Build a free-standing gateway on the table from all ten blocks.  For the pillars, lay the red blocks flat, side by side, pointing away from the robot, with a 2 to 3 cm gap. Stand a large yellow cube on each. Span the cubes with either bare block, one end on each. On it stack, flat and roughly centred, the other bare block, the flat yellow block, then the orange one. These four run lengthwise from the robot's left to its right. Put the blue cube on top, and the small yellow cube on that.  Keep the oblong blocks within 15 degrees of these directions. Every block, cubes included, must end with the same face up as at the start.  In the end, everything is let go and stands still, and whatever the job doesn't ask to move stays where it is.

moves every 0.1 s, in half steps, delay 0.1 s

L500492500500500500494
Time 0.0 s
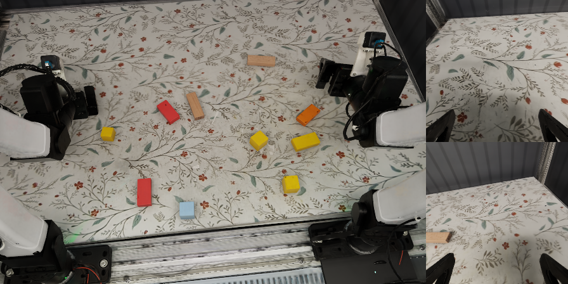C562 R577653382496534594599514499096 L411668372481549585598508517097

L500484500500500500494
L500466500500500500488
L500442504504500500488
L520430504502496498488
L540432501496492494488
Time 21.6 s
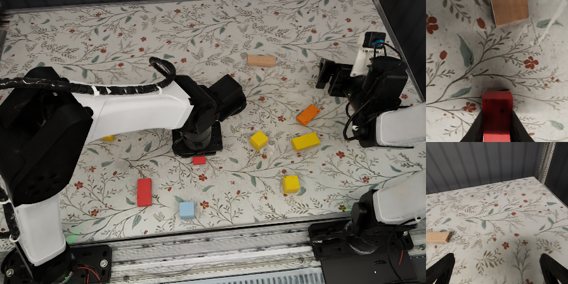C562 R577653382497534594599514499096 L492675334499599517599500511029

hold
hold
L500498498500502500526
L500496498500502500526
L500486500500500500516
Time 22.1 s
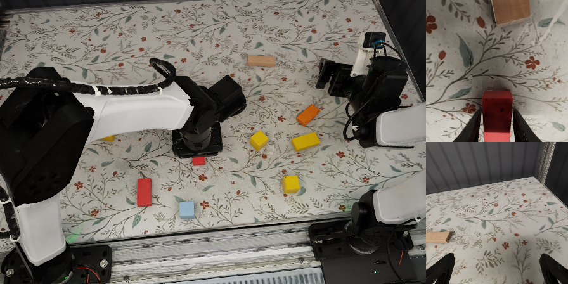C562 R577653382497534594599514499096 L492676334499599517599500510046

L500476500
L500458500
L502440502
L506420504
L504408504
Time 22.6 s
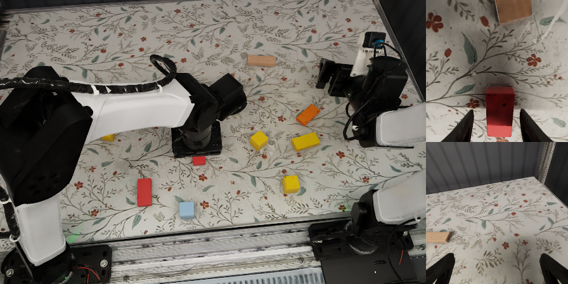C562 R577653382497534594599514499096 L491673333497599515599502510053

L487408489500500496500
L468416473498500496500
L448436454492500497500
L433458438488500499500
L429476436486498499500
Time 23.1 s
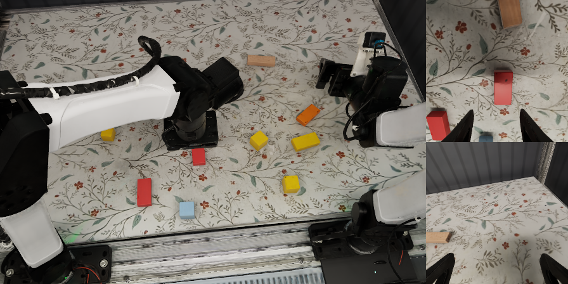C562 R577653382497534594599514499096 L488661330499599516600500510053

L429488436486498499500
L433490438486500497500
L435492439488500495500
L457490458492500495500
L465492463492500495500
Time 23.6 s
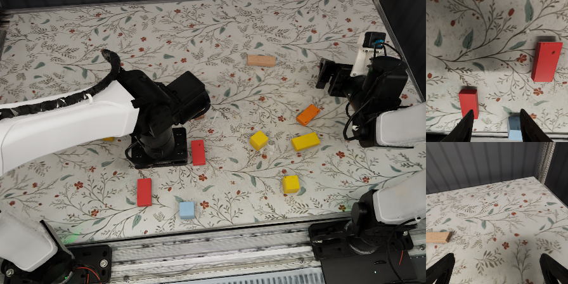C562 R577653382497534594599514499096 L474661319497600508599502510054

L468496467490500495500
L463500465490498495500
L468498467492498495500
L478494474494500496500
L484496479494500496500
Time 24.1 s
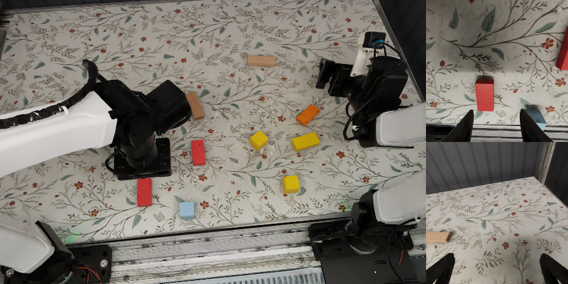C562 R577653382497534594599514499096 L467662313498600503599502511054

L483498481494500496500
L483500481
L485500483
L489500485
L489500487498498496500
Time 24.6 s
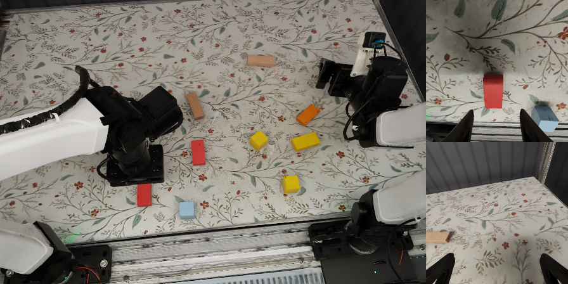C562 R577653382497534594599514499096 L464664310498600500599502510054

L495496492
L498492494
L500492496
L500492496
L500492496
L500492496
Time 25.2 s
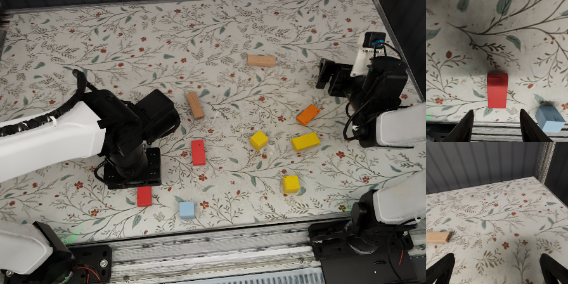C562 R577653382497534594599514499096 L463664309498600500599502510054

L500492496
L498496498
hold
hold
hold
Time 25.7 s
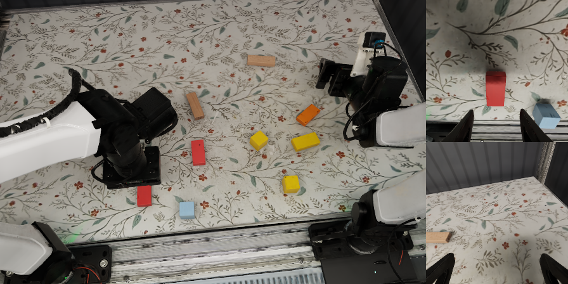C562 R577653382497534594599514499096 L463663309500600500599500511054

hold
L498514498
L496530500498502500500
L498542502
L504542506
L509538509
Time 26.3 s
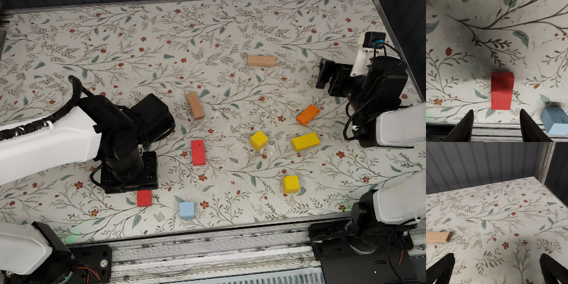C562 R577653382497534594599514499096 L461667307499600498599501511054

L509528509
L509524509
L507524509
L506526506
L506526506
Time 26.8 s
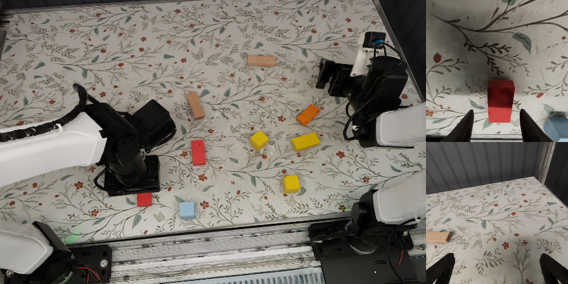C562 R577653382497534594599514499096 L462671308500600499599500511054

L506524506
L506524506
L504520504
L504514504
L504510504500502502494
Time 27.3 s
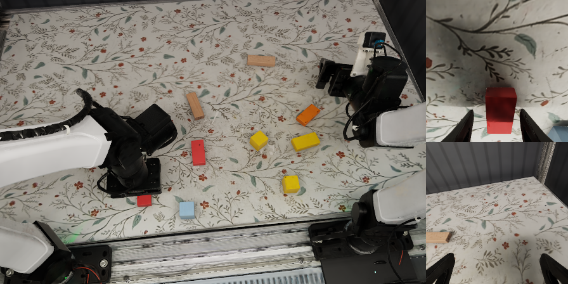C562 R577653382497534594599514499096 L462675308500600499599500511054

L504508504500502502494
L502508504500502502488
L504508504500502502488
L504506504500502500488
L502502502500502500488
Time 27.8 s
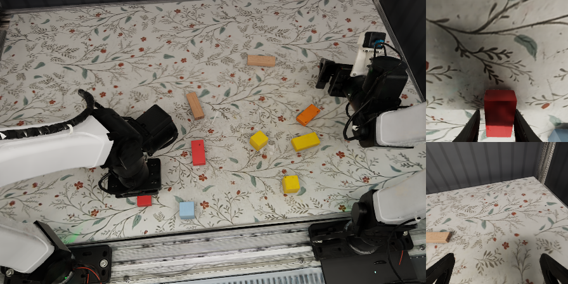C562 R577653382497534594599514499096 L462676308500600499599500510037

L502500502502502500488
L502498502502500500488
L502498502502500500488
L500498502502500500494
L500498502502500500494
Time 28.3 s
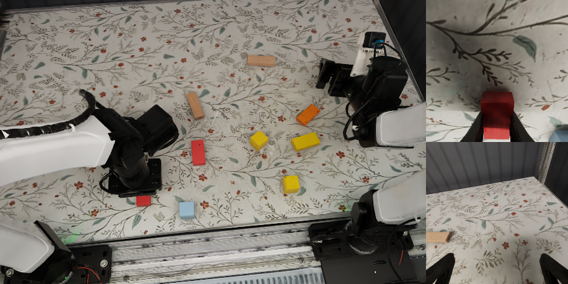C562 R577653382497534594599514499096 L462676308500600499600500510029

L500500502500500500494
L500498502500500500504
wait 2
L500490502
L500482502
L502460502
L502442502
L508424505
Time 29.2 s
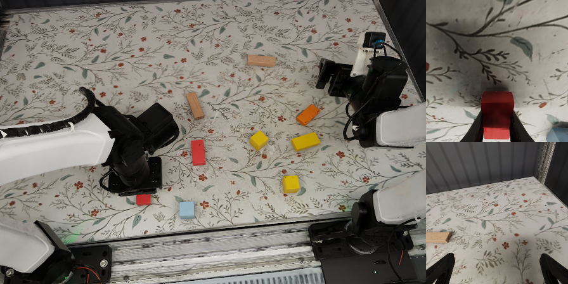C562 R577653382497534594599514499096 L463674309500600499600500510029

L510416505
L533418515
L552420524
L566444531496498506500
L566470531494496506500
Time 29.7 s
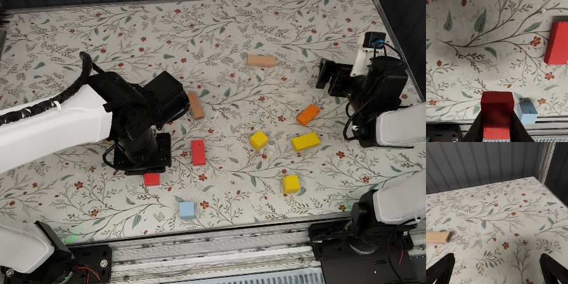C562 R577653382497534594599514499096 L471657315503600502600497508029

L558488527493494507500
L558496529494494506500
L566500533496496504500
L567502535
L568512533
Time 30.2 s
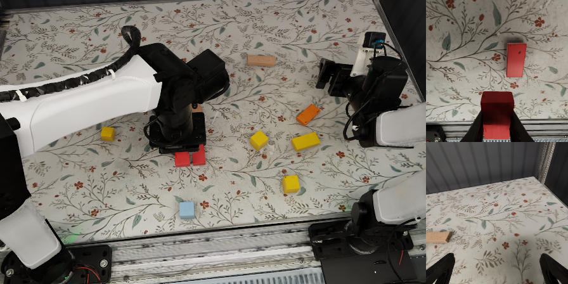C562 R577653382497534594599514499096 L486655324501600501600499509029

L568518533
L564522531
L541516519
L531520513
L525520510
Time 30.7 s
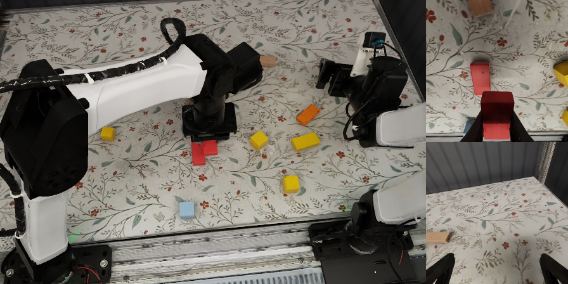C562 R577653382497534594599514499096 L499659332501600501600499509029

L531524513
L529526510
L523520508
L520516506
L516514505
